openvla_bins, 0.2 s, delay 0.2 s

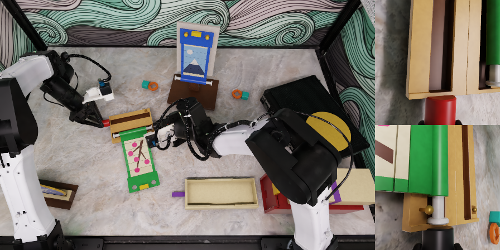R -89 2 767, -72 -10 68, -19 -92 -33, 24. L -286 -8 766, 53 60 60, 28 54 -79, 24. Camera 708, 1 -47 -88

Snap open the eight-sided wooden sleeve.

129 128 128 126 128 129 104 128 127 128 130 127 129 104
